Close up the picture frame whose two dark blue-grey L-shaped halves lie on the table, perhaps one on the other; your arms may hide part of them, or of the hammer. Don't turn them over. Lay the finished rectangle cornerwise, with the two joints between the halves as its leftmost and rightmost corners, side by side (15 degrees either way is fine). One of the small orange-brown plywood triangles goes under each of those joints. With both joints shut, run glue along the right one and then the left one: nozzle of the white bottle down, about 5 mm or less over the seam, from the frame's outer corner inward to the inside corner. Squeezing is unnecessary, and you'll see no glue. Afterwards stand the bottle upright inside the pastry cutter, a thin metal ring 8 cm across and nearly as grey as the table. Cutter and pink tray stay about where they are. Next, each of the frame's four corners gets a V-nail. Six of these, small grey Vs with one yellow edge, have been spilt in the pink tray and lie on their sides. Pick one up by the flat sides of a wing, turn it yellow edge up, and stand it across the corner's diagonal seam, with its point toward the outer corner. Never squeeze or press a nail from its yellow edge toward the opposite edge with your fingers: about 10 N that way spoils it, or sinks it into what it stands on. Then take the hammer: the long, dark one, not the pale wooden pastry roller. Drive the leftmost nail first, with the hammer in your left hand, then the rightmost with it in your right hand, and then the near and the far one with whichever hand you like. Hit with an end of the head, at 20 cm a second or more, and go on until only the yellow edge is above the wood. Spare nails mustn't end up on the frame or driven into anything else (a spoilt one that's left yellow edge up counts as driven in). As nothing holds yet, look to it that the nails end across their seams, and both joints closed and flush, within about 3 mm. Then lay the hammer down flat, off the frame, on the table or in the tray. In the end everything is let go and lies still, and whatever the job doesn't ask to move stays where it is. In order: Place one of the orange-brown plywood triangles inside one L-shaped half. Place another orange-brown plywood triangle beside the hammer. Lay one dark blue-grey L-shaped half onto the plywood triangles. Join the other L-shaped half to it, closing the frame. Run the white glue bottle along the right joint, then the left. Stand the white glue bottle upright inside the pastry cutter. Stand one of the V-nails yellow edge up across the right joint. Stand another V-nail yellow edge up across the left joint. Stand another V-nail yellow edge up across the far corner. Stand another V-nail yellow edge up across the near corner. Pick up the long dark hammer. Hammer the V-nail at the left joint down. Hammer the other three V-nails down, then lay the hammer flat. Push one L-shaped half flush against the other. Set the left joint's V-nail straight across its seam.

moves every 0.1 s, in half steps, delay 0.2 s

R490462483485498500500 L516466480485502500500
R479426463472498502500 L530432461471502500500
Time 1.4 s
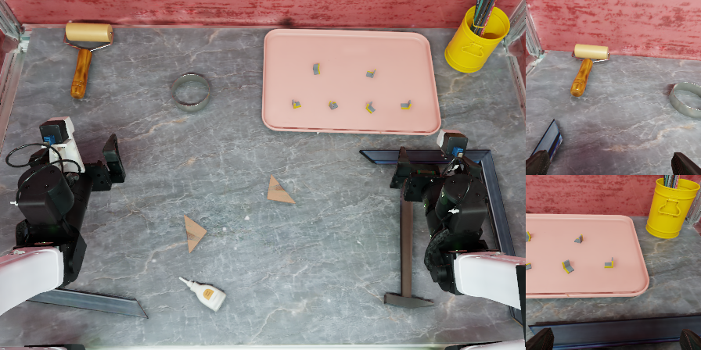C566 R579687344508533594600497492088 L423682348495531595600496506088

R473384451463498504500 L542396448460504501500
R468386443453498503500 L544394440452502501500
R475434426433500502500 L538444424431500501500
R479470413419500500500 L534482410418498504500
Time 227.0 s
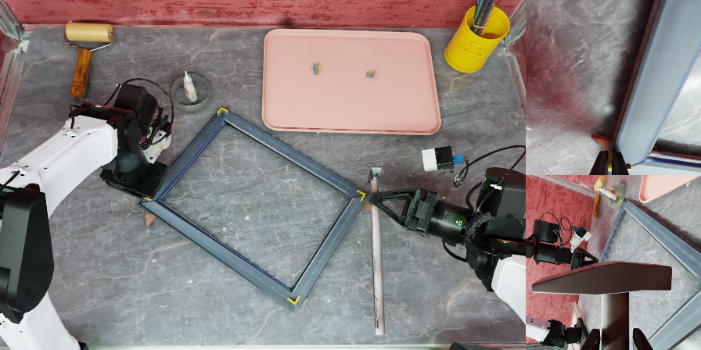C566 R549677317416532544542590515020 L446705329498600498593501463002

L506484493502526499500
L507486490502532499500
L508488486502534499500
L508490486504528499500
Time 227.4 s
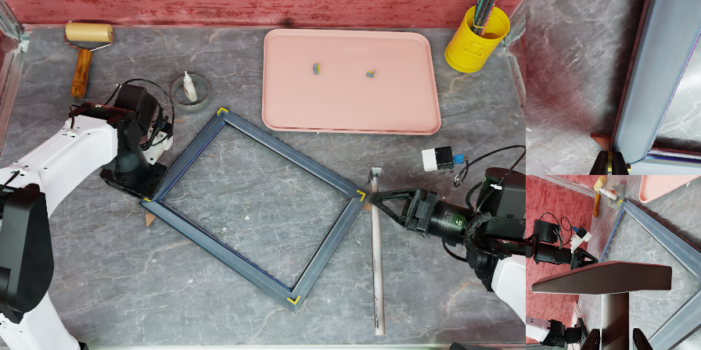C566 R549677317416532544542590515020 L446705329498600498591501458002

L508490486502524499500
L508492488502518501500
L505492489500512500500
L505492491501510498500
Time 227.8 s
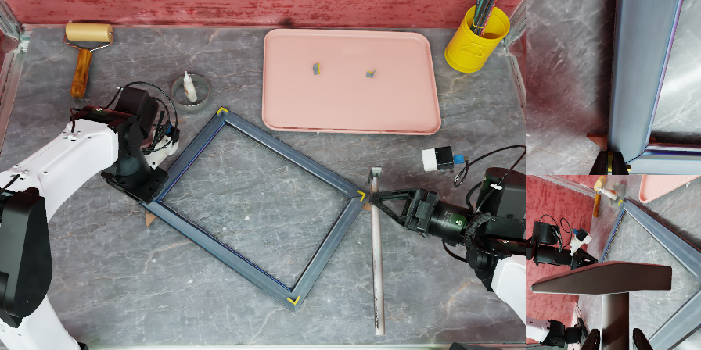C566 R549677317416532544542590515020 L446705328498600499586502448002

L505492491501508498500
L505492491501506498500
L505492491
L504492495
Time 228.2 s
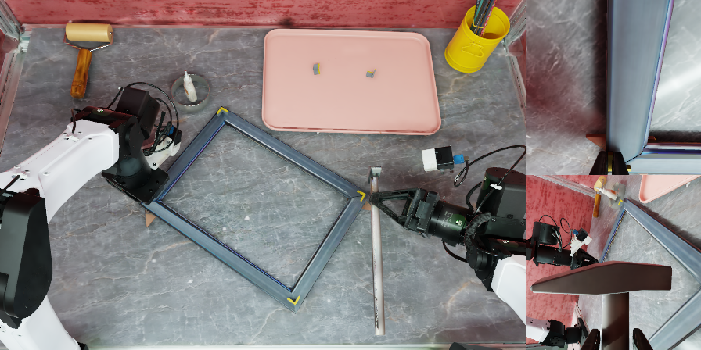C566 R549677317416532544542590515020 L446705328497600500584502446002

L503492497
L502492501
L502494501
L501496502
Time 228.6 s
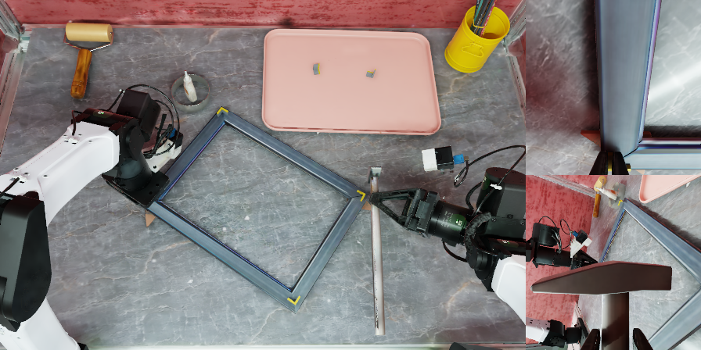C566 R549677317416532544542590515020 L446705327497600499583502444002

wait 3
L501500502
L503500505
L505500505
L507502506
L507502506
L507502506
L505502505
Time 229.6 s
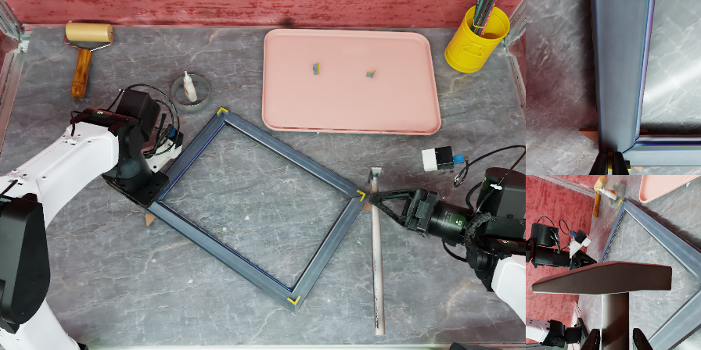C566 R549677317416532544542590515020 L447704326498600499583501444002

L502502507
L502502507
L502502507
L502502507
L502502507
L503502505
L501504502
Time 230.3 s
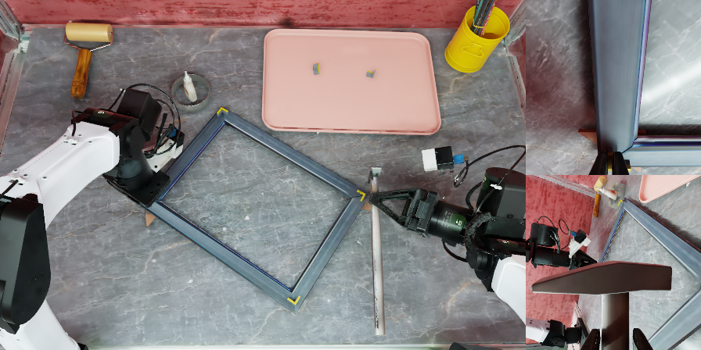C566 R549677317416532544542590515020 L447704327498600500583502444002

L500506500
L501506498
L500506500
hold
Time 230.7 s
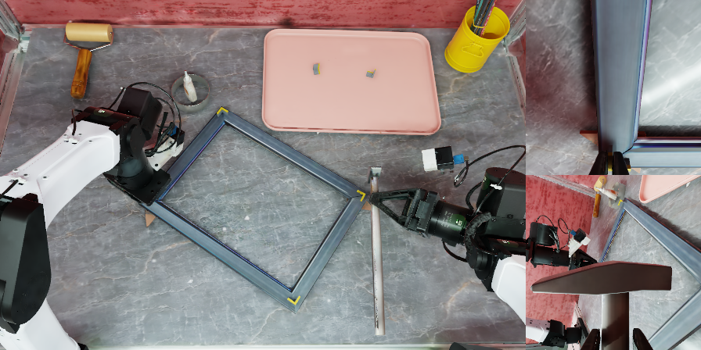C566 R549677317416532544542590515020 L447704327498600500583502444002

hold
hold
hold
hold
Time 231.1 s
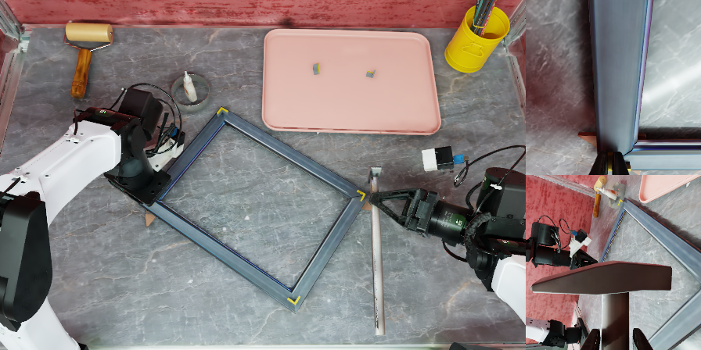C566 R549677317416532544542590515020 L448705327498600500583501444002

L500500500
L501500498
L501502498
L503502497
L501502496
L501502496
L499502496
L499502496
L499502496500500500514
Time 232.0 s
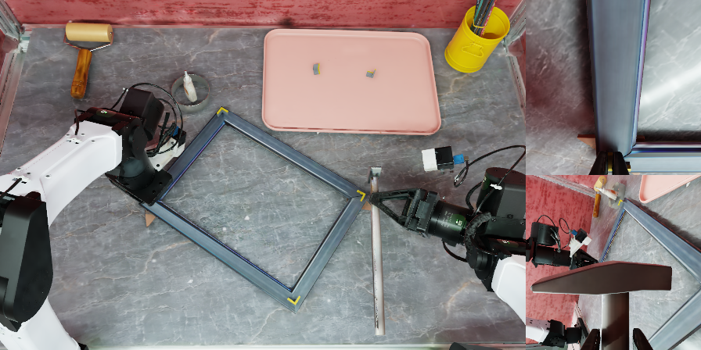C566 R549677317416532544542590515020 L448705327498600500583502444002

L499502496500500500514
L499502496499500502510
L499500496
L499500496
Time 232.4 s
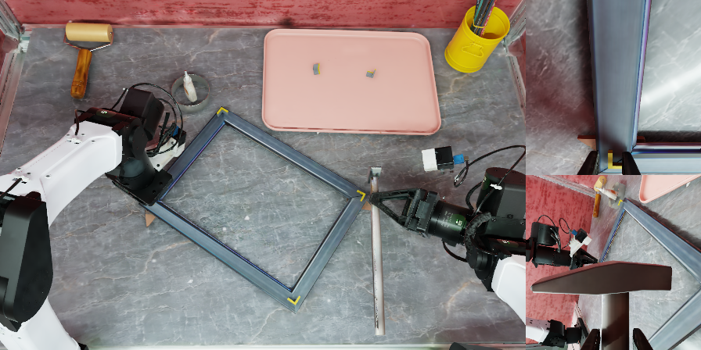C566 R549677317416532544542590515020 L448705327498600501583502444015

L497500497
L497500497
L496498499
hold
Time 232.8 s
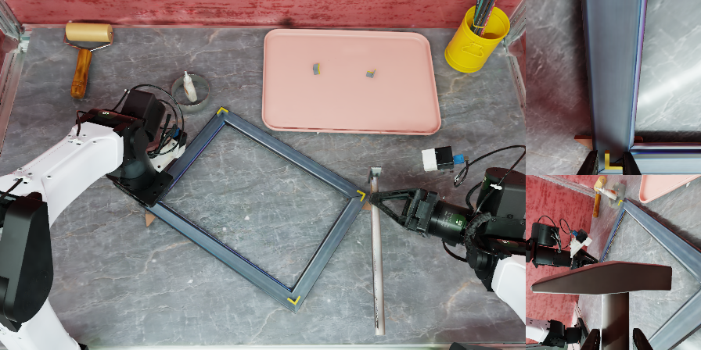C566 R549677317416532544542590515020 L448705327498600500583502444016

hold
hold
L498498499500500500494
L498498499500500500494
L498498499500500500493
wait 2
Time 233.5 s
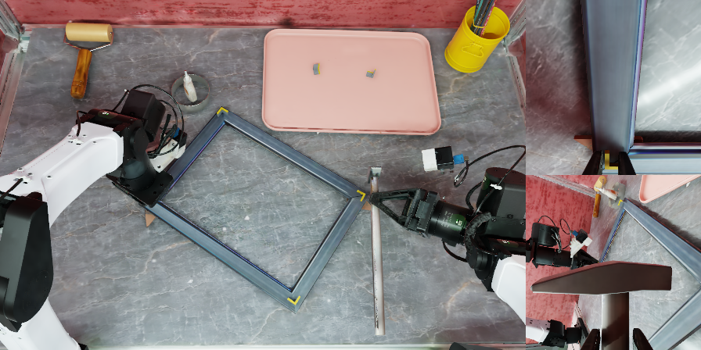C566 R549677317416532544542590515020 L448705327498600500583502444008

hold
hold
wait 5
L500498500500500500513
L500498500500500500513
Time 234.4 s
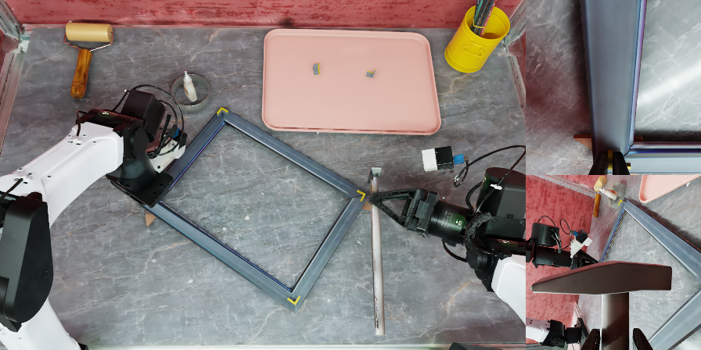C566 R549677317416532544542590515020 L448705327498600500583501444003

L500498500500500500508
hold
hold
hold
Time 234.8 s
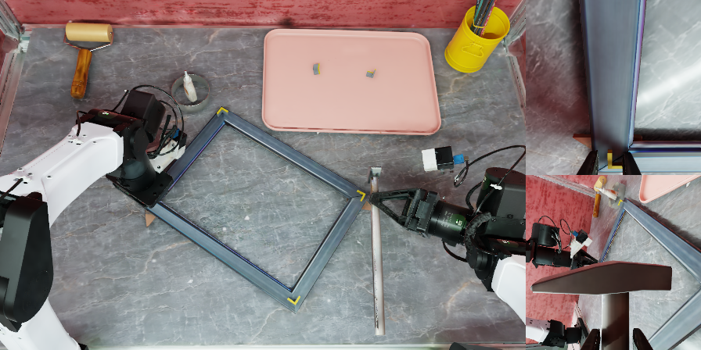C566 R549677317416532544542590515020 L448705326498600499583501444016

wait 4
R481498493501480496490 L501490502
R463496485503462490490 L501480502
R448494479506446487490 L501454502
R438492468508436488490 L502432507
R438496453503434488490 L491420504
R439500445499434489490 L478420496
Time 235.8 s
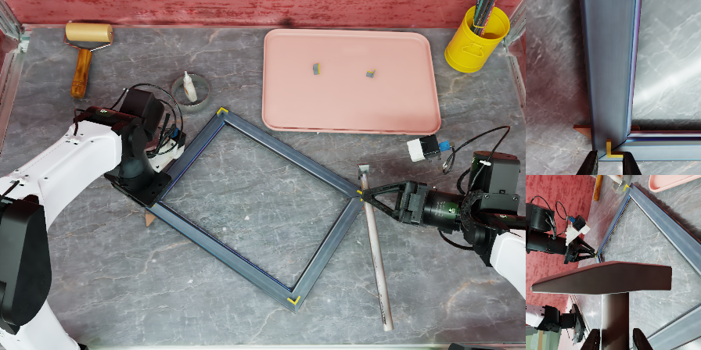C566 R544676318412536531544586525020 L448702326498600499583501444016

R440498439496434491490 L450438477498502501514
R443496438497434489490 L425454470496502501514
R447498437496434486490 L408464465496504501518
R454498435494434484490 L405472460494506500511
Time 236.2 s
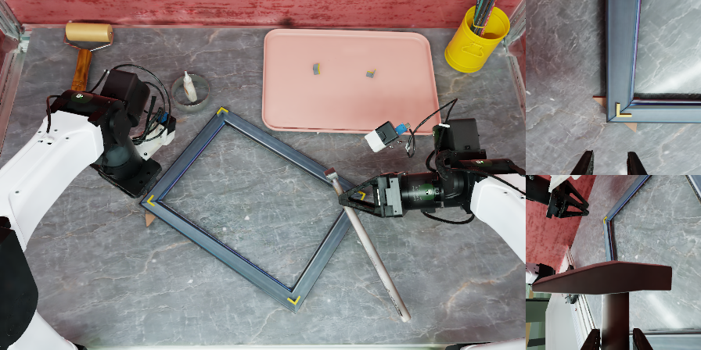C566 R534676316409542503539581543020 L444690326499600502583502445026

R466500422490436483490 L440488468492510500505
R478502410489436480490 L474498480494510500500
R493502392488436478490 L497508489494510500500
R503502380486436477490 L504508493496508501500
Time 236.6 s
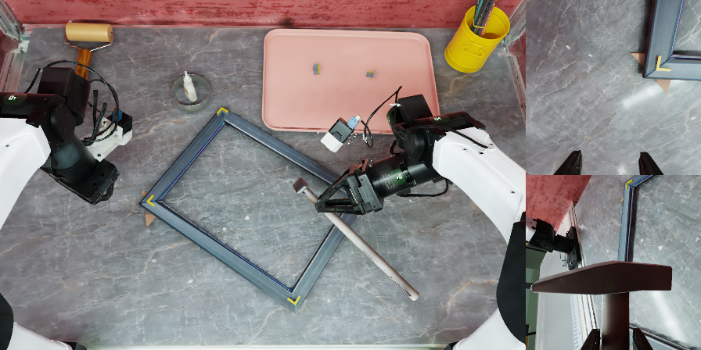C566 R525675312416549476527575561020 L430684322498600502585503447040

R520502366484436475490 L504508493496506501500
R530502357484436475490 L505508495
R538500353485436473490 L503508497
R543498350483436472490 L502506499
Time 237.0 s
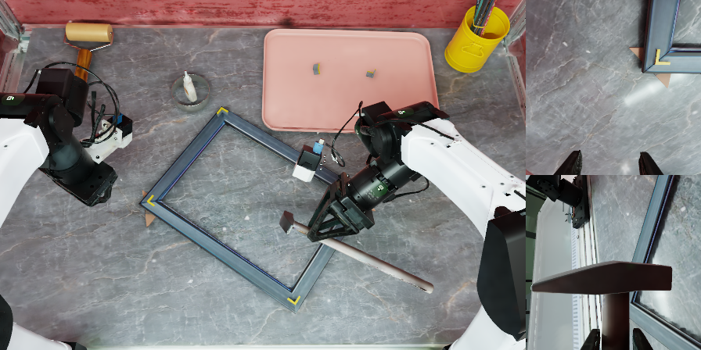C566 R522676300432557454512570570020 L430684321498600501583502444040

R543492371482454476490 L501506498
R541486399483474480490 L500506500
R537482427482488484490 L500506500
R534482441482494484490 L500504500
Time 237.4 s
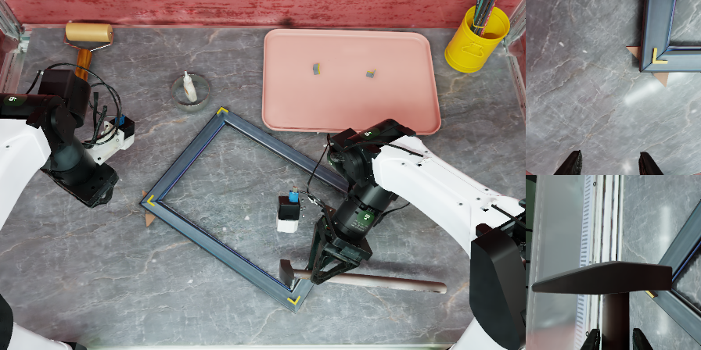C566 R522679284452563439496568573020 L430684321498600501582502443040

R526484451481496486490 L500504500
R525484455481498486490 L500504500
R524482459481498486490 L500504500
R524480459481498486490
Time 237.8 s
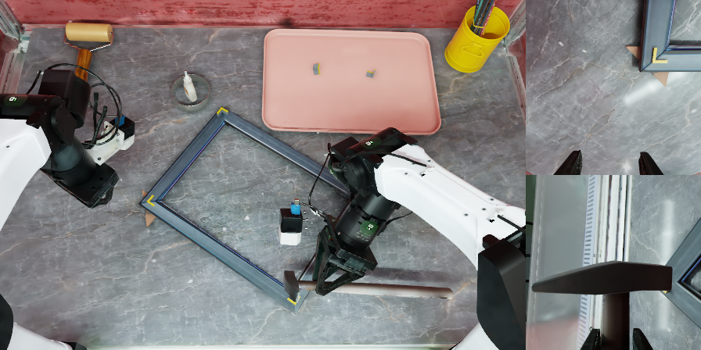C566 R524680281454564438495568573020 L430684321498600500582502443040

R524480459481498486490
R524480459481498486490
R522480460480498488490
R521482464480498488490
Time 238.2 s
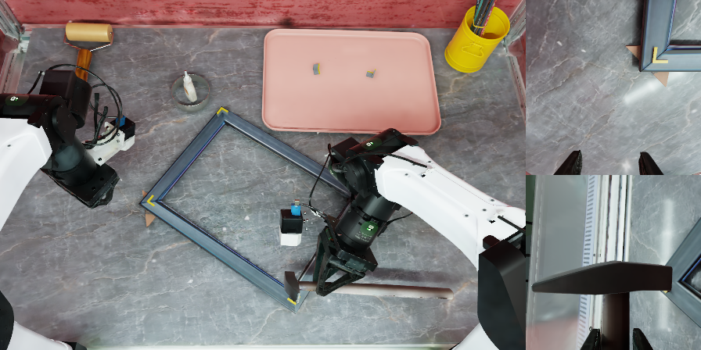C566 R524680281455564438495568573020 L430685321498600500582502443040

R516484471482500489490
R513488477486500492490
R509490484489500495490
R505494489493500496490
